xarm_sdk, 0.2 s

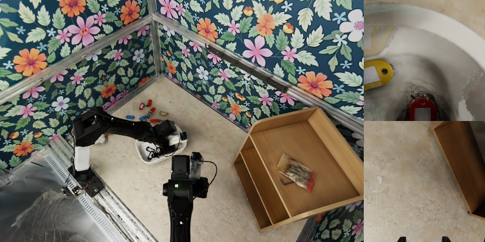R 292 -155 214, 55 -17 -82, 38 -82 43, 33. L 392 99 18, 35 -30 -89, -58 -82 5, 22. Camera 60 -259 1010, 41 37 -83, 67 -74 0
right.set_servo_cartesian([292.3, -155.2, 214.5, 152.3, -22.8, 36.7])
right.set_gripper_position(304)
left.set_servo_cartesian([391.7, 99.3, 17.7, 176.9, -27.6, -33.9])
left.set_gripper_position(202)

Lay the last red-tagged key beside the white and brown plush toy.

right.set_servo_cartesian([292.3, -155.0, 214.4, 152.3, -22.8, 36.7])
right.set_gripper_position(310)
left.set_servo_cartesian([384.8, 104.6, 47.3, 176.7, -27.3, -34.2])
left.set_gripper_position(123)
